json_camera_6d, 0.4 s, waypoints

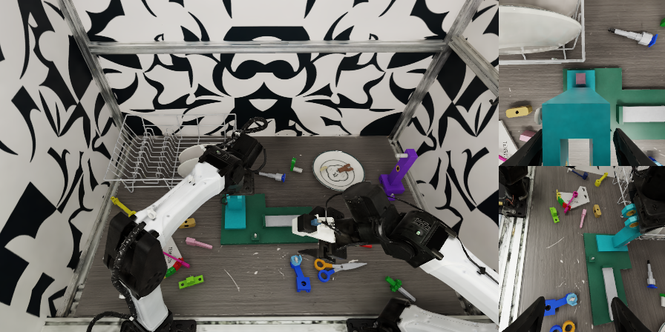R 129 167 668, -71 25 66, 8 -90 42, 64. L -45 62 841, -2 23 97, 100 -1 2, 63. Camera 887, 1 -63 -78
{"right": {"position": [0.129, 0.167, 0.668], "rotation": [-0.698, -0.350, -0.625, 0.076, -0.904, 0.421], "gripper": 0.064}, "left": {"position": [-0.045, 0.062, 0.841], "rotation": [-0.018, -0.972, 0.233, 1.000, -0.014, 0.020], "gripper": 0.063}}

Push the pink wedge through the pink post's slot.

{"right": {"position": [0.129, 0.167, 0.668], "rotation": [-0.698, -0.350, -0.625, 0.076, -0.904, 0.421], "gripper": 0.064}, "left": {"position": [-0.048, 0.063, 0.829], "rotation": [-0.016, -0.969, 0.246, 0.999, -0.006, 0.038], "gripper": 0.064}}
